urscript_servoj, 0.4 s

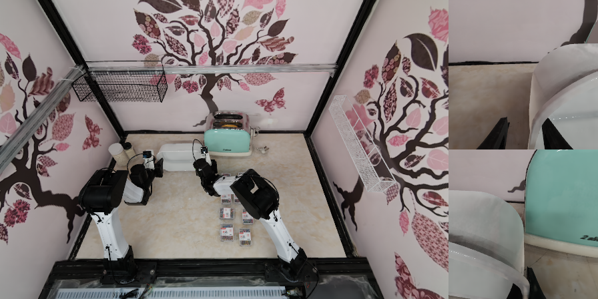R joints 44 131 79 27 34 15, 485 36 87, 93 12 -35, 13 -99 0, 5. L joints 0 118 39 66 6 0, 484 281 85, 97 -12 -22, -12 -99 2, 35. Camera -129 -60 899, 64 0 -77, -1 -100 -1
servoj([0.7686, 2.2883, 1.3848, 0.4696, 0.5955, 0.2564]) # right
rq_move(241) # right
servoj([-0.0002, 2.0670, 0.6810, 1.1511, 0.1074, -0.0037]) # left
rq_move(158) # left

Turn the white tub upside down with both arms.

servoj([0.7701, 2.2856, 1.3799, 0.4693, 0.5833, 0.2467]) # right
rq_move(255) # right
servoj([-0.0046, 1.8899, 0.8239, 0.5482, 0.1027, 0.0373]) # left
rq_move(174) # left
